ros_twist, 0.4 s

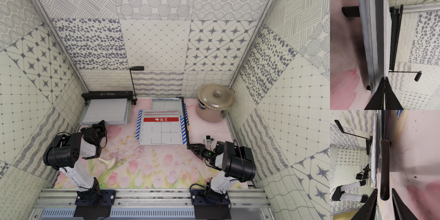R 266 -230 49, 55 79 -27, -1 -31 -95, 32. L 422 358 98, 98 7 -18, 18 0 98, 2. Camera -121 -52 888, 64 -1 -77, 0 -100 1

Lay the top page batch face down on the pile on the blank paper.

right_twist: {linear: {x: 0.000, y: 0.000, z: 0.000}, angular: {x: 0.00, y: 0.00, z: 0.00}}
right_gripper: {position: 0.031}
left_twist: {linear: {x: 0.001, y: 0.000, z: -0.003}, angular: {x: 0.00, y: 0.00, z: 0.00}}
left_gripper: {position: 0.000}
